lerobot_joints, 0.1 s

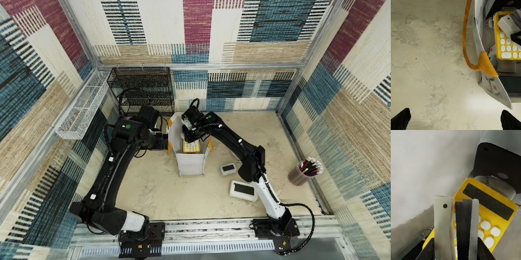R joints 44 138 144 -68 -3 11, 411 84 158, 30 36 -89, 55 -82 -15, 40. L joints -19 82 101 -85 -8 -17, 285 233 287, 41 0 -91, 0 -100 0, 92. Camera -117 61 883, 63 -1 -78, -3 -100 -1
{"right_j1.pos": 43.7, "right_j2.pos": 137.8, "right_j3.pos": 144.1, "right_j4.pos": -68.4, "right_j5.pos": -2.8, "right_j6.pos": 11.3, "right_grip.pos": 43, "left_j1.pos": -19.0, "left_j2.pos": 81.9, "left_j3.pos": 100.8, "left_j4.pos": -85.5, "left_j5.pos": -7.8, "left_j6.pos": -17.4, "left_grip.pos": 99}

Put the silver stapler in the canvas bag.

{"right_j1.pos": 43.7, "right_j2.pos": 137.6, "right_j3.pos": 140.3, "right_j4.pos": -65.6, "right_j5.pos": -1.1, "right_j6.pos": 12.3, "right_grip.pos": 39, "left_j1.pos": -19.0, "left_j2.pos": 81.9, "left_j3.pos": 100.8, "left_j4.pos": -85.5, "left_j5.pos": -7.8, "left_j6.pos": -17.4, "left_grip.pos": 100}
